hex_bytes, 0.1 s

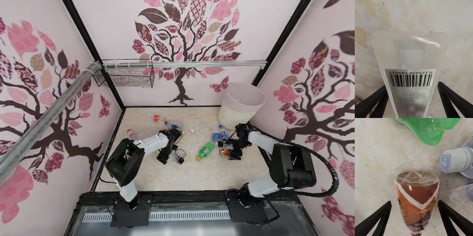R 354 757 323, -17 99 2, 18 1 98, 88. L -68 763 296, -2 100 -3, -56 -4 -83, 89. Camera 799, 0 77 64, 100 0 0

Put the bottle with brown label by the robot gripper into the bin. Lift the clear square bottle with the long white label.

7FF7F481F8128008030C67FE80E8227F38058010BA
